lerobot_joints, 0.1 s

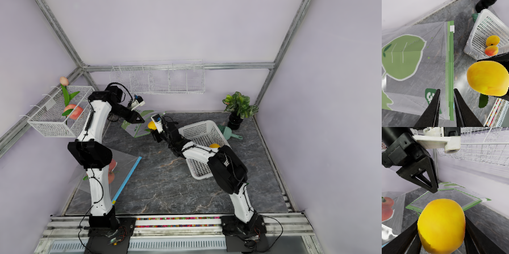R joints 45 120 84 24 -1 0, 441 134 200, 70 69 -20, 70 -71 0, 62. L joints 0 134 147 -88 32 37, 482 220 209, 21 -54 -82, -68 -68 27, 21. Camera -52 -61 791, 64 -1 -77, -2 -100 0
{"right_j1.pos": 45.1, "right_j2.pos": 119.9, "right_j3.pos": 84.4, "right_j4.pos": 23.8, "right_j5.pos": -0.6, "right_j6.pos": 0.2, "right_grip.pos": 68, "left_j1.pos": 0.0, "left_j2.pos": 133.8, "left_j3.pos": 146.6, "left_j4.pos": -88.4, "left_j5.pos": 31.5, "left_j6.pos": 37.0, "left_grip.pos": 23}

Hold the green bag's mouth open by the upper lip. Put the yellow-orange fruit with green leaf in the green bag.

{"right_j1.pos": 45.1, "right_j2.pos": 120.0, "right_j3.pos": 84.7, "right_j4.pos": 25.2, "right_j5.pos": -0.8, "right_j6.pos": 0.5, "right_grip.pos": 62, "left_j1.pos": -0.1, "left_j2.pos": 133.0, "left_j3.pos": 146.2, "left_j4.pos": -87.9, "left_j5.pos": 31.5, "left_j6.pos": 37.1, "left_grip.pos": 18}
